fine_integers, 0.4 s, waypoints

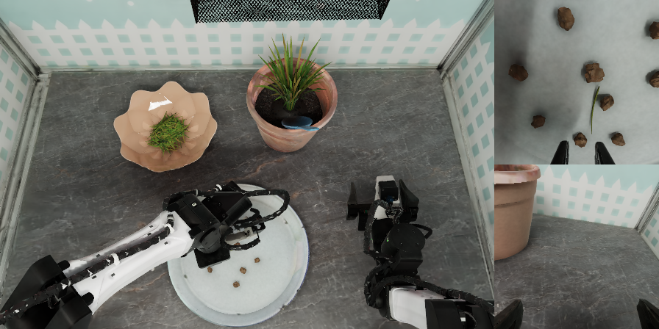R 360 -310 109, 98 -3 -22, 0 -98 17, 94. L 242 49 55, 4 -3 -100, -95 -31 -3, 18. Camera 58 -34 916, 40 1 -91, 0 -100 -1
35989,-31018,10854,23466,1688,18754,9440,24193,4854,5509,-25409,18404,-810,1835

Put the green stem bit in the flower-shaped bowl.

35991,-31022,10872,23459,1684,18761,9440,23153,4987,2587,-24768,19248,164,1866
